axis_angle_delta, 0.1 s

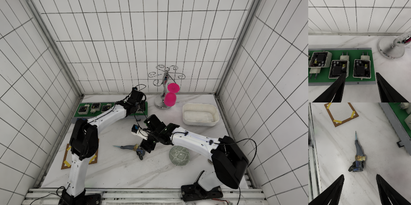R 241 -27 130, 24 55 -80, 91 -41 -1, 71. L 510 2 138, 72 -9 -69, -8 -100 4, 68. Camera -135 -68 860, 67 -4 -74, -9 -100 -2

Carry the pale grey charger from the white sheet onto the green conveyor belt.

right position: 0.0 0.0 0.0; rotation: -0.24 -0.63 -0.74 0.1; gripper: 7.2
left position: -0.1 0.1 0.2; rotation: 0.95 0.11 0.29 0.2; gripper: 6.8
